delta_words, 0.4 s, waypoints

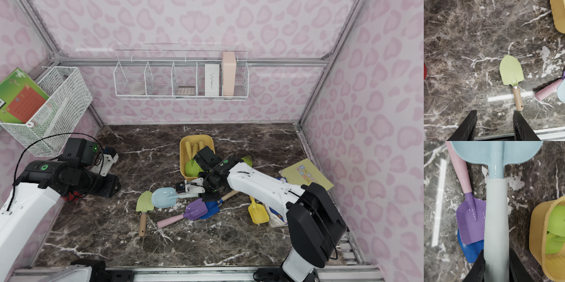R -44 690 312, -39 92 10, -15 -17 97, 24. L -339 597 293, 6 94 33, 99 0 -16, 40. Camera 803, 0 77 64, 100 0 0

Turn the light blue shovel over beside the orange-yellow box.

R left 16 up 50 away 7 tipnear 10 cw 32 tipleft 27 close 24 L right 56 up 14 away 19 tipaway 13 ccw 8 tipright 23 open 10
